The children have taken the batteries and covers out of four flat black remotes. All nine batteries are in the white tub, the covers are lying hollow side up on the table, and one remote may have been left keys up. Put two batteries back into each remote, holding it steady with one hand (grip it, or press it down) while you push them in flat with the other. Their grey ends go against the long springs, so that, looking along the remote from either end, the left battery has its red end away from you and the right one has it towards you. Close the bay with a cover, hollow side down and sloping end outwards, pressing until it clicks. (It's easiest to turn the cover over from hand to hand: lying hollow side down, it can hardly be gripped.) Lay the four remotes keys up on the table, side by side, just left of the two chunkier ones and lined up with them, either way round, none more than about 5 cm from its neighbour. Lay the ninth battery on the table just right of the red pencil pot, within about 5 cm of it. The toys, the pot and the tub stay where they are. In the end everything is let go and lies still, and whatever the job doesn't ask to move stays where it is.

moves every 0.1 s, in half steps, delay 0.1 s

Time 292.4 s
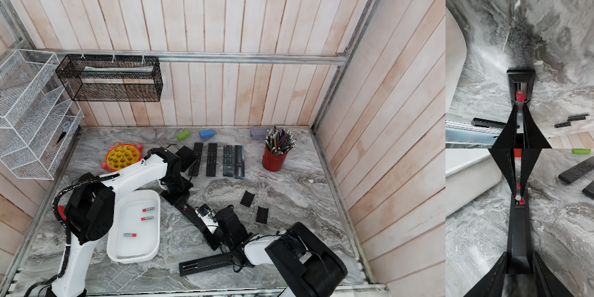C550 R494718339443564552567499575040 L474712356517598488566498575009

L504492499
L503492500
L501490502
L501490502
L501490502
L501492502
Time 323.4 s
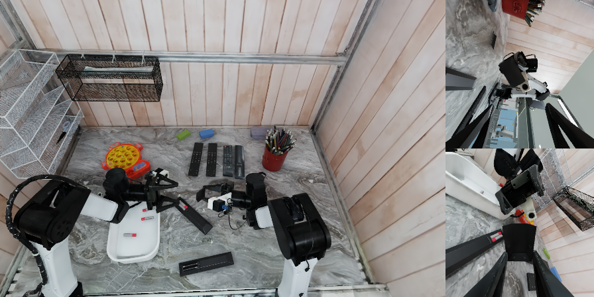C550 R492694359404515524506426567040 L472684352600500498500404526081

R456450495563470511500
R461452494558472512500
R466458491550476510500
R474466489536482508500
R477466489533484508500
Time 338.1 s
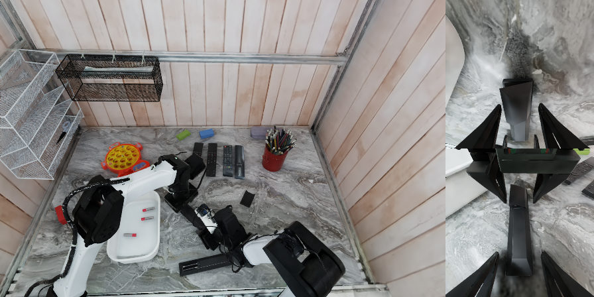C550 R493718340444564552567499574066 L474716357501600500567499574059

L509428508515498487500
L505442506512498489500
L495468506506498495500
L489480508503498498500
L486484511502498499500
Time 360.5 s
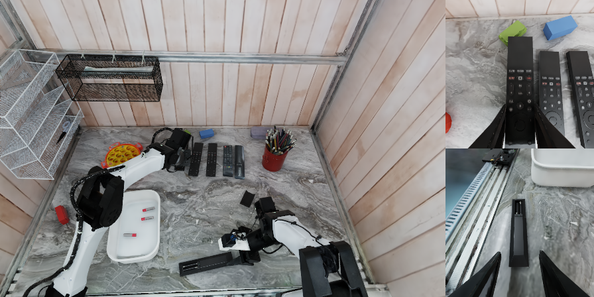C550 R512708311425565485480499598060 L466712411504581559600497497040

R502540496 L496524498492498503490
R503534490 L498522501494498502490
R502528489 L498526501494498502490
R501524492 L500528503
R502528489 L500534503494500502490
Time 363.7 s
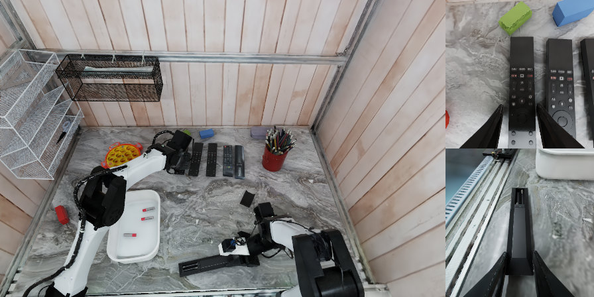C550 R513714310425564483478500598040 L465715408501584554600500498052

R499418508501526494490 L499438466
R492440526500540493490 L502460466
R486470545497550490490 L503476468
R475506561493556488490 L499464451490512507500
R469522575496562488490 L494444438488522514500
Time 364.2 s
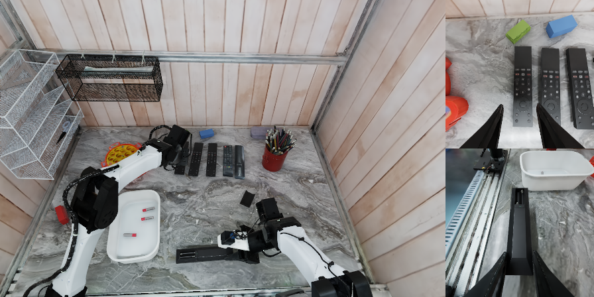C550 R511703312424565496494500600040 L464707406501583555600500499052

R460514591505566494490 L485438422483532520500
R455500608513570498490 L482442411481542521500
R452490617517572503490 L479460401476548525500
R450484621519572506490 L477478395472552526500
R450482621522574509490 L479484397471554524500
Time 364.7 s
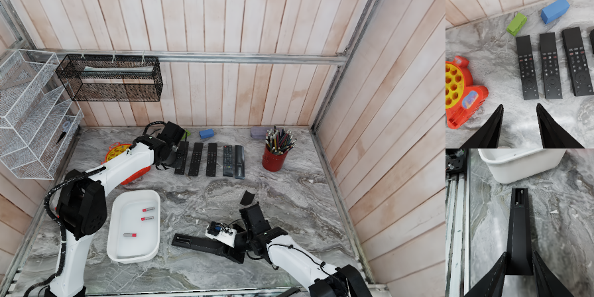C550 R504710319432572513525506597040 L459698396499587549598511482052

R449478620524574512490 L477484395471554521500
R449482620526572515490 L476480396473554520500
R452488620529570519490 L474476397471554519500
R469496600526556515490 L474476397473556517474
R485498578522542513490 L473480396472556516474
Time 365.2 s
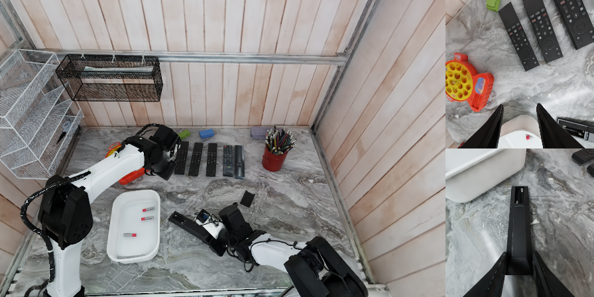C550 R495716331440571535554504584040 L454695382499593536586519453047

R497494560521530512490 L472482391469558515485
R499494546520522510490 L472482394469556515500
R502494536515518507490 L470482395469556513500
R503494528512516503490 L468486392468556511500
R507494522508514501490 L467486391467556509500
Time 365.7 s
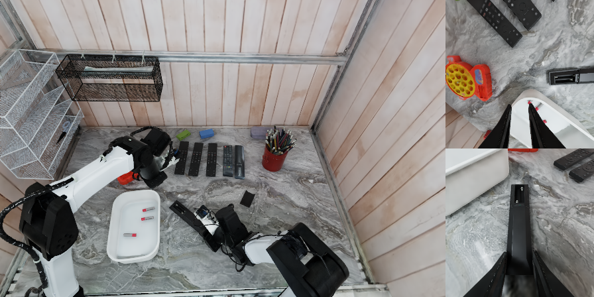C550 R493718337440566546562501579040 L448690366499597523562519424027

R507494520508514501490 L465484392469556508500
R506494518508512501490 L472490414474542505500
R506494518508512501490 L474496417475538503500
R505494516507512500490 L477502422475534503500
R503494515504508499490 L476504421474534502500
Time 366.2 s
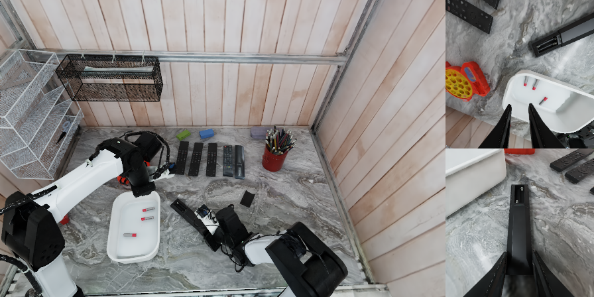C550 R494718338441565548564500577040 L444688356498599514542514410027

R502494509503506500490 L482500431478526501500
R500494507 L486508443480524500500
R499496506 L490514450482522499500
R497496502 L491520454480520497500
R497494502 L492520456480518497500
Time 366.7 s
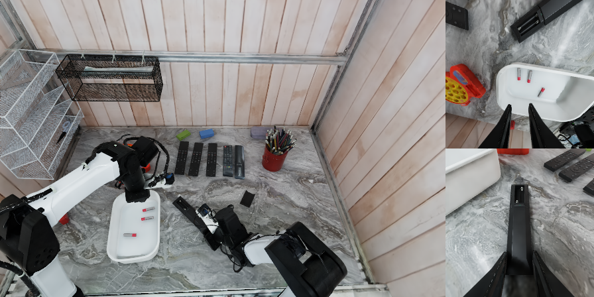C550 R494718339444565551567500574040 L441689351498600508528508404027

R497496502 L495518459483516497500
R497496502 L496520461483516497500
R497496502 L496520461483516497500
R497496502 L499514466486512495500
R497496502 L499510468486508495500
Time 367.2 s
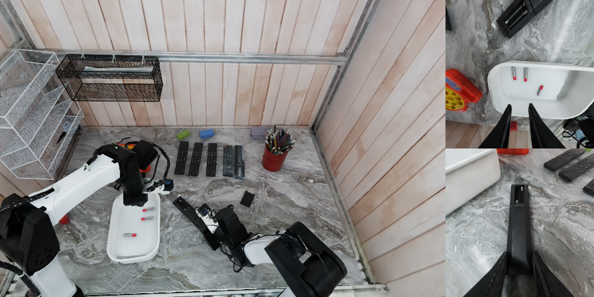C550 R494718339444565551567500574040 L440692348497600504519504402027

R497496502 L500508470489504496500
R497496502 L499506471489504496500
R497496502 L499506471489502496500
R497496502 L499504471489502496500
R497496502 L499502476490502497500
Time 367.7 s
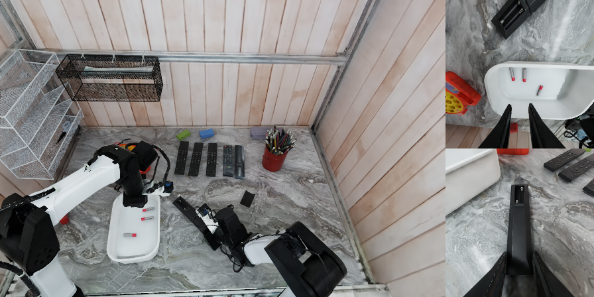C550 R494718339444565551567499574040 L440693347498600502517502402027

R497496502 L501498482493502498500
R498496501 L499496486
R498496501 L497498490
R498496501 L497500492
R498496501
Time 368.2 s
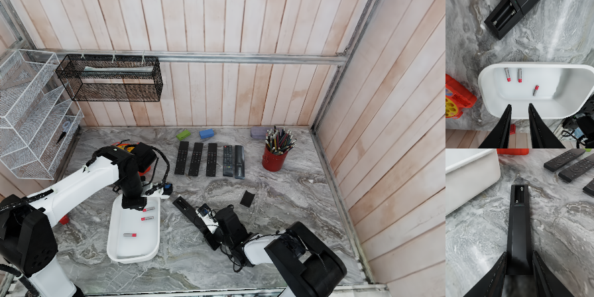C550 R494718339444565551567499574040 L440693345500600499517499401027

R498496501
R498496501
R498496501
R498496501
R498496501
R498496501
R498496501
R498496501
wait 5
L505526504500494500500
L510550507500488500500
L517572510502484499500
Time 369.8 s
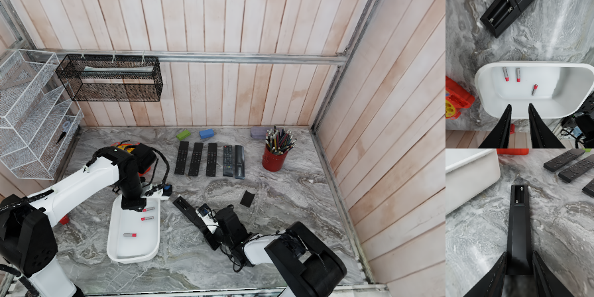C550 R494718339444565551567499574040 L440695344499600497518497402027

L524580519504480499500
L524560522504484499500
L521556522506490498500
L517550520506494498500
L512554513
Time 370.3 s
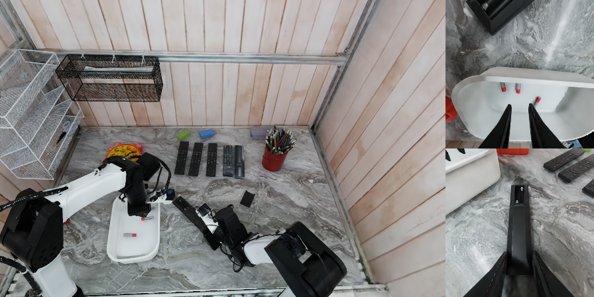C550 R494718340444565551567499574040 L441706345499600498525498403027

L511552512
L511546512
L511534512
L511530512
L510528510
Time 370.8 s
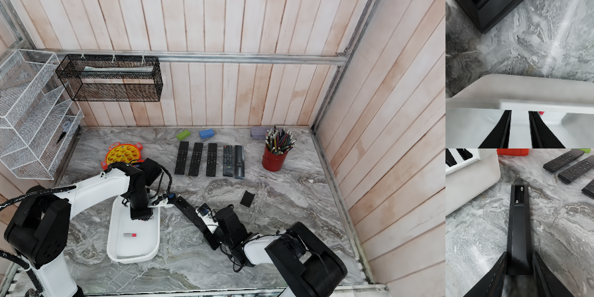C550 R494718340444565552567499574040 L441712345499600498526498403027

L509532506
L508532504
L508532504
L509526506
L509520506
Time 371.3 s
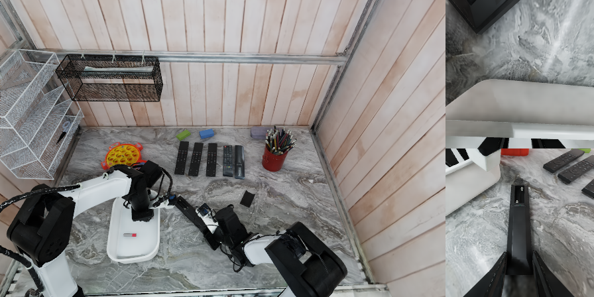C550 R494718340444565552567499574040 L441716345499600498526498403027

L508516504
L507514502
L507514502
L507514502
L504512502
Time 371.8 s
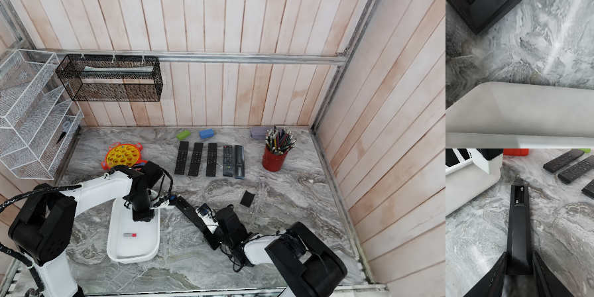C550 R494718340444565552567499574040 L442717346500600498526498404027

L502506503
hold
hold
hold
hold
L500500500500500500472
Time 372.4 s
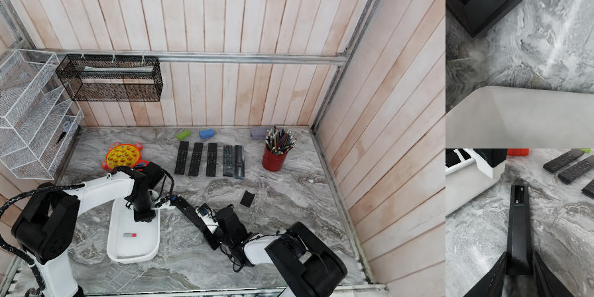C550 R494718340444565552567499574040 L442718346499600499527499404027

L500500500500500500472
L500500500500500500490
L500500500500500500491
L500500500500500500491
L502500499500500500491
L500478500
L500456500
L501442502
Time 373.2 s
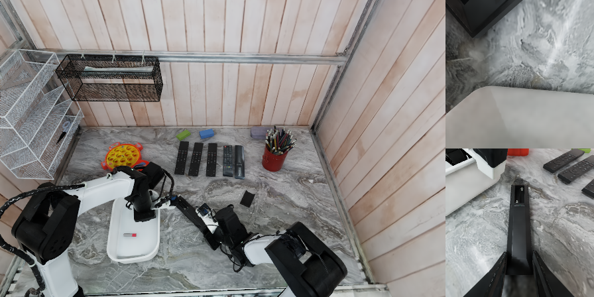C550 R494718340444565552567499574040 L442717346499600498527498404009

L502432503
L503414500504490499491
L502396499508478501491
L500410497508480501491
L508412501510472503491
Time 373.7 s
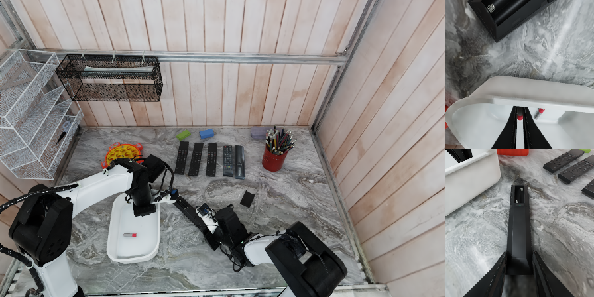C550 R494718340444565552567499574040 L444706347498600500533501405009

L515418504508464504491
L536424516509456506491
L551436525511452504491
L556464526508448507491
L556482526506446508491
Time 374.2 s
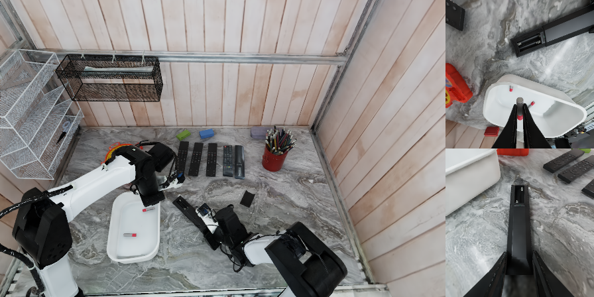C550 R494718340444565552567499574040 L452694351497600507550507414009

L532488516507412502491
L508488507508378497491
L489486498508352491491
L488486501512340489491
L491488504515334487491
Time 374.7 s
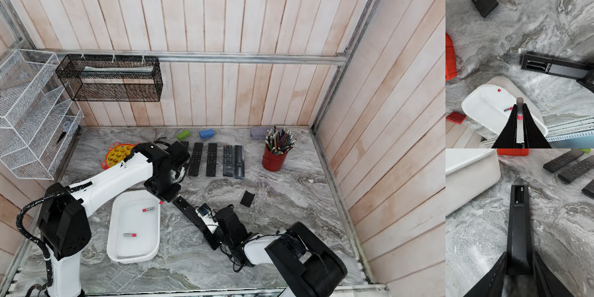C550 R494718340444565552567499574040 L460694353493600507589509456009

L492488506514330485491
L516484518514362489491
L540482530516394495491
L557492540517420500491
L559508533515434504491
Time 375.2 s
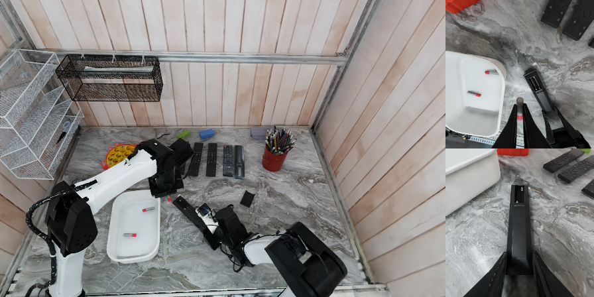C550 R494718340444565552567499574040 L466693358493599511591501542009

L536534518514440505491
L515550514514444505491
L497536510512458506491
L494538512512466503491
L494538512512474503491
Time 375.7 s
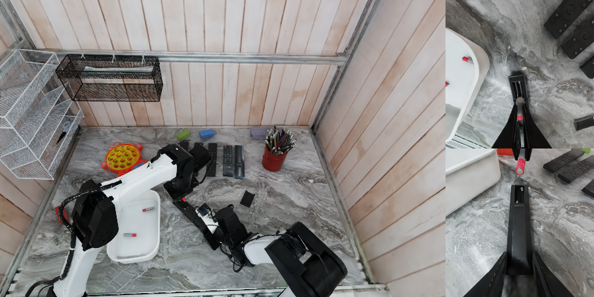C550 R494718340444565552567499574040 L473701360488598514575499566009

L490542507510478503491
L493534508510482503491
L497526510510484503491
L497520510507490502491
L495520506505494504491
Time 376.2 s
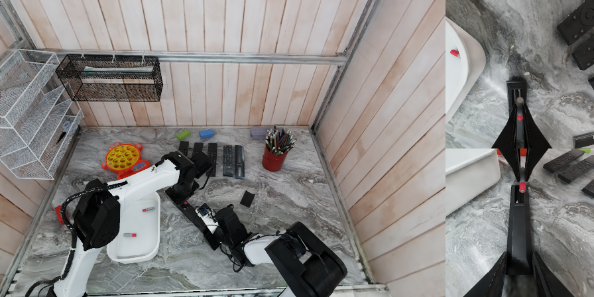C550 R494718340444565552567499574040 L472707361487598516568497574009

L491522502504496505491
L490524503
L491522502
L492516503
L491510502
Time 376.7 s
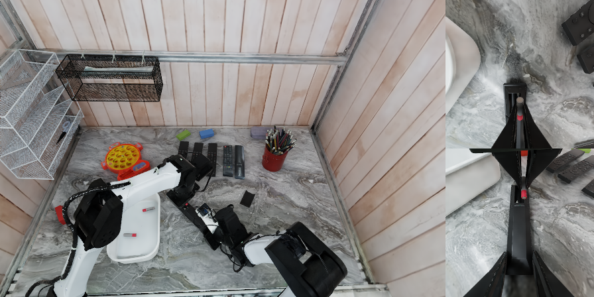C550 R494718340444565552567499574040 L473711361486598517566496575009

L491506502
L490504500
L490504500
L489504498
L489504498
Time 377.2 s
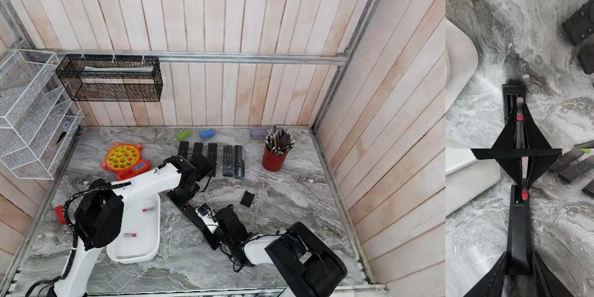C550 R494718340444565552567499574040 L473712362486597518566495575009

L492502499
L494500499
hold
hold
hold
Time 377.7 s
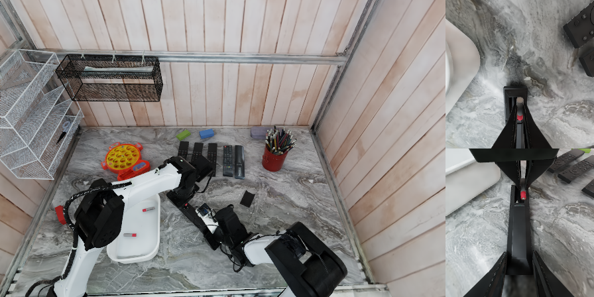C550 R494718340444565552567499574040 L472712362485597518566496575009

L502502493498502501491
L507504490
L509504488497502502491
L506508491
L502512493495500504491
L502508499
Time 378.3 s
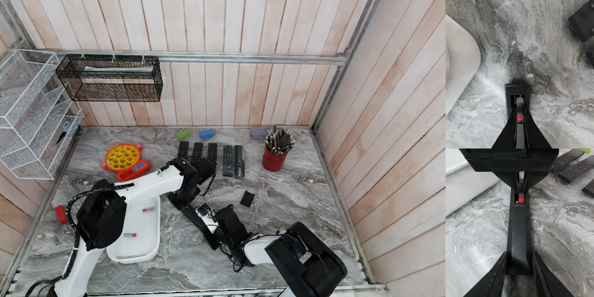C550 R494718339444565551567499574040 L472714360483597517567499574009

L500508500
R500498503
R500498503
R500498503
R500498503
R500498503
R500498503
hold
R500498503
R500498503
R500498503
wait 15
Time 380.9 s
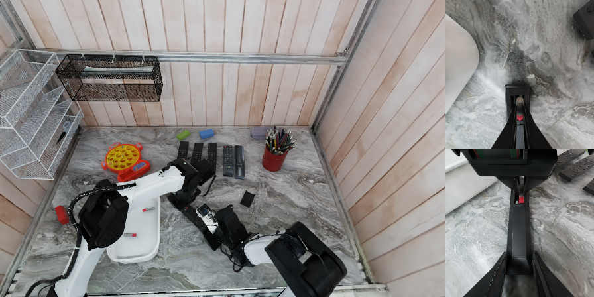C550 R494718339444565551567499574040 L472715360482597516567499574009

L505496496
L509494496498498501491
L509494496
L508492497
L508490497
L506488495
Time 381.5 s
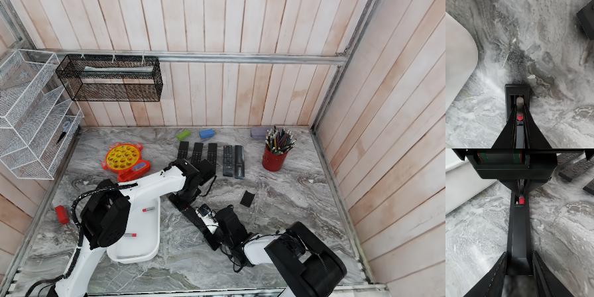C550 R494718339444565551567499574040 L473716360482597516566500575009

L506488495
L508488497
L506488495
L506490495
L506494495
L506496495
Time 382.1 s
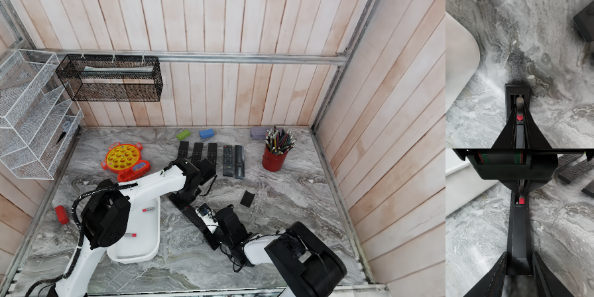C550 R494718340443564552567499574040 L473715360481597516565501576009

L506496495
L506496495
L506496495
L505496496
L505496496
L505496496
L506496498
L505496496
L505496496
L506498498
L506496498
L506496498
L506498498500502497514
L506498498500502497508
L506498498500502497506
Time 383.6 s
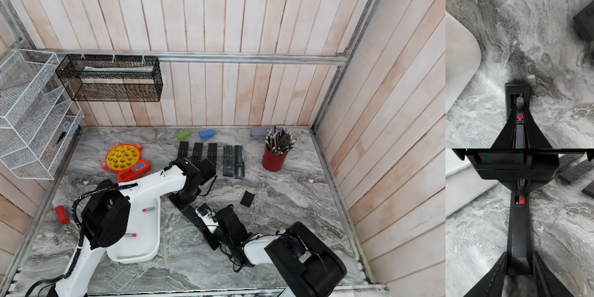C550 R494717340443564552567499574040 L475715357483598514567501574019

L488496514
L475496523505494504500
L477494522505494504500
L478496521505494504500
L485466523512496499500
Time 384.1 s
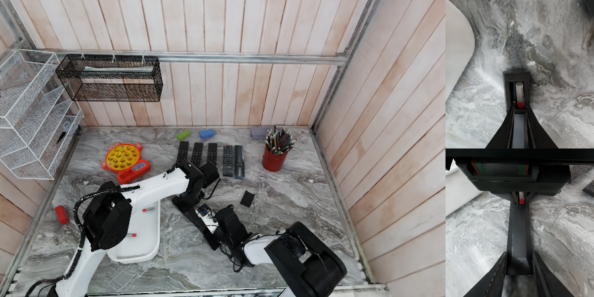C550 R494718339443564551567499574040 L476715357484598513567501574017

L497436520517498493500
L505432514517500490500
L504446512504502482500
L496476511491502477500
L492504509477504472500
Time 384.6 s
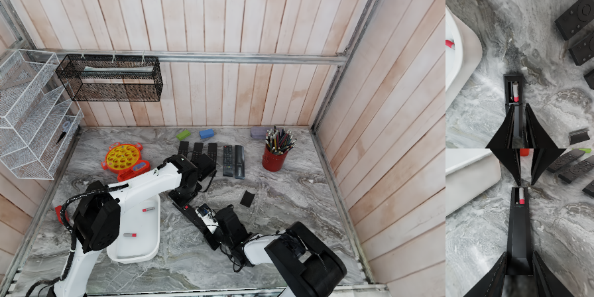C550 R494718339443564551567499574040 L475707360489598518566494575017

L494512505471506467500
L504516495474508475500
L514522485481510484500
L519520481487510492489
L515520484490506497489
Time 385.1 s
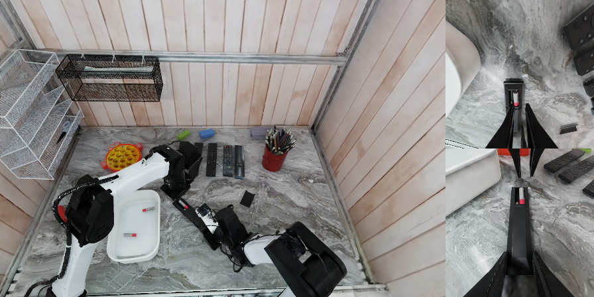C550 R494718339443564551567499574040 L471707363502600506564494576011

L514520485493506498495
L512520486494504499500
L511520487493504500500
L511520487493504500500
L508534487491504502500
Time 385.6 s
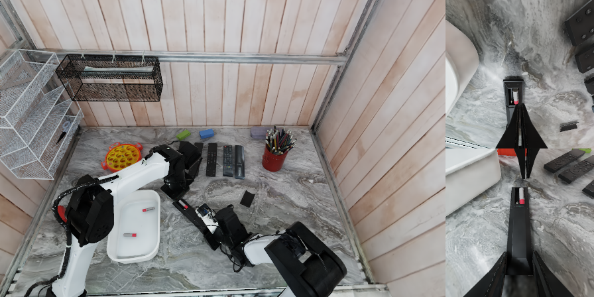C550 R494718339443564551567499574040 L472707362503600505565494576003

L504546485489504506500
L501552487488502507500
L496552488489502508500
L493550488489500508500
L492548486489500508500
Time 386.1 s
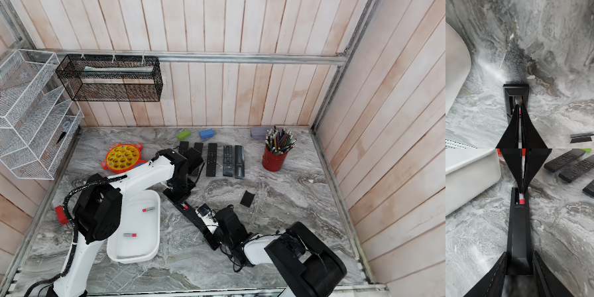C550 R494718339444565551567499574040 L472715360501600499566500575003

R497496502 L488550484490500510500
R500496503 L485554479488500511500
R500496503 L482562476487500512500
R500496503 L478568474485500513500
R498496501 L477572472485500513500
R498496501 L475578469483500515500
R500496503 L473582467482500516500
R500496503 L471586464480500517500
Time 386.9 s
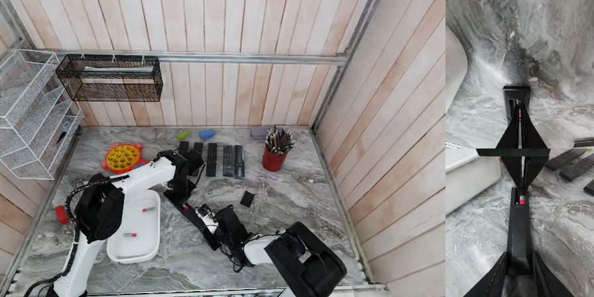C550 R494718339444565551567499574040 L472716360500600498566501575003

L470592463479500518500
R498498501 L470592463479500518500
L470590463479500518500
L470590463479500518500
L470592463479500518500
L470592463479500518500
L470592463479500518500
L470590463479500518500
L470590463479500518500
L470590463479500518500
L470592463479500518500
L470590463479500518500
L470592463479500518500
L470590463479500518500
L470592463479500518500
L470590463479500518500
L479554475488500511500
L489514488495500504500
L499478498503500498500
L507442510511500492500
L507434510511500492500
L506428508511500492500
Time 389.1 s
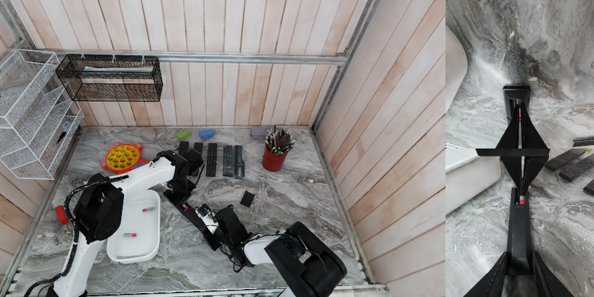C550 R494718340443564552567499574040 L472715360501600500566500575003

L505402506507488492523
R502510493 L501382504504476495523
R504514492495498496490 L483374497502464496513
R504514492495498496490 L461384484497454500500
R504512492 L427418469492448503500
